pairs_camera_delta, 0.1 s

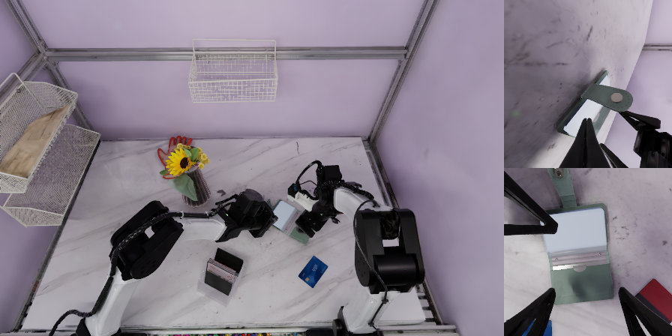R 179 167 941, -26 42 87, 65 -59 48, 83. L 73 166 969, 65 8 76, 50 -80 -34, 0. Camera 882, 0 -63 -78

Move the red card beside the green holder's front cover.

R: position x=+35 y=-10 z=+9 rotation rx=-3.6 ry=+9.0 rz=+8.2 grip=+7 | L: position x=-7 y=+10 z=+7 rotation rx=-1.6 ry=-2.5 rz=+0.8 grip=+1
